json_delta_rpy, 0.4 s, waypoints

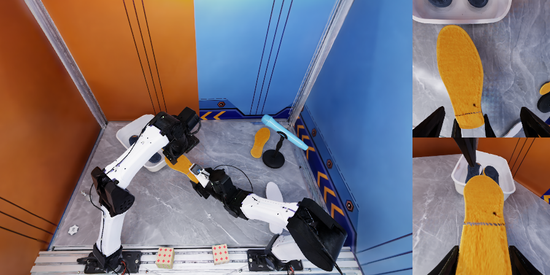R 284 -16 145, 67 61 -42, 73 -65 23, 58. L 354 39 223, 29 -5 -96, 64 -73 23, 90. Camera -129 -56 878, 65 0 -76, -1 -100 -1

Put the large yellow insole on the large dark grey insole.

{"right": {"position": {"x": 15.6, "y": -2.2, "z": 26.0}, "rotation": {"roll": 2.8, "pitch": -4.3, "yaw": -3.8}, "grip": 0.41}, "left": {"position": {"x": -2.9, "y": 0.5, "z": -5.0}, "rotation": {"roll": -0.1, "pitch": 1.3, "yaw": 0.4}, "grip": 1.00}}
